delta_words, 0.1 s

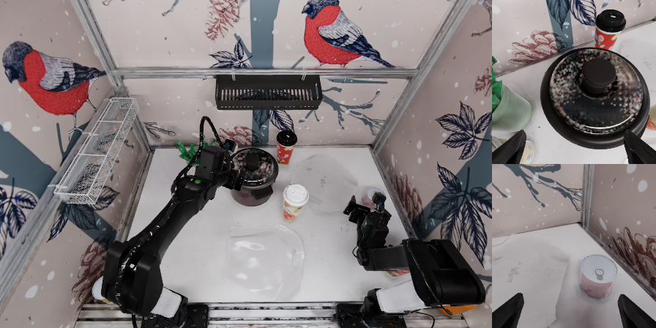R 449 785 456, 36 21 91, 93 2 -38, 90. L -49 663 517, 34 60 72, 91 0 -42, 90. Camera 908, 0 77 63, 100 0 0

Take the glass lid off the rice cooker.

L right 45 up 6 away 22 tipnear 2 cw 1 tipleft 1
